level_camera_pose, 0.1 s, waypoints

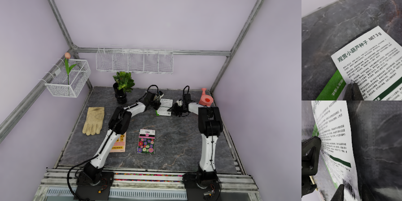R 173 847 607, -64 70 32, 62 71 -32, 25. L 92 849 690, 58 61 54, 68 0 -73, 0. Camera 867, 2 76 65, 100 -2 0
R543712402436570532562571468025 L523712423558561554568500427000

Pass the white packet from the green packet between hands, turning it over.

R545714401436570532562571467010 L522714422556564553569500428000
